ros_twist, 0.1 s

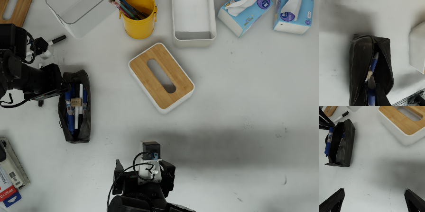R 189 42 125, 68 28 -68, 11 -95 -28, 88. L 382 238 93, 8 -42 -90, 17 -89 43, 10. Camera 153 6 868, 23 -2 -97, 0 -100 2

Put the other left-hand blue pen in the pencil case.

right_twist: {linear: {x: 0.000, y: 0.000, z: 0.000}, angular: {x: 0.00, y: 0.00, z: 0.00}}
right_gripper: {position: 0.089}
left_twist: {linear: {x: 0.014, y: 0.000, z: -0.053}, angular: {x: 0.02, y: -0.06, z: 0.03}}
left_gripper: {position: 0.005}
